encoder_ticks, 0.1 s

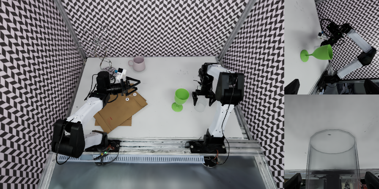R joints -3 118 84 -86 0 -1, 259 -314 57, -51 2 -86, -4 -100 0, 92. L joints -11 65 37 10 59 -57, 274 103 240, 29 -94 -16, -21 -23 95, 93. Camera -197 48 895, 53 3 -85, 2 -100 -2
2019,3388,3006,1066,2044,2037,92,1917,2793,2469,2162,2724,1396,93

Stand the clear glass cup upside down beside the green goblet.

2019,3228,2986,1114,2041,2036,93,1917,2793,2469,2162,2724,1396,94
